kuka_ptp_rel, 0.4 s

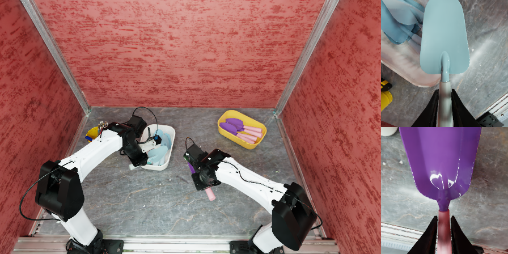R joints 45 88 68 -62 7 22, 225 -109 113, 19 1 -98, 38 -92 6, 20. L joints -21 100 81 -63 6 31, 319 158 113, 10 -14 -99, -81 -59 1, 21. Camera -118 -45 892, 63 0 -78, 1 -100 1

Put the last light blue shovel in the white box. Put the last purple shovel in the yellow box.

R: PTP_REL {A1 -20.34, A2 9.23, A3 9.22, A4 2.88, A5 -1.50, A6 -27.34}
R: GRIP(0.0)
L: PTP_REL {A1 0.12, A2 14.00, A3 17.61, A4 -2.63, A5 -4.83, A6 -25.22}
L: GRIP(0.0)
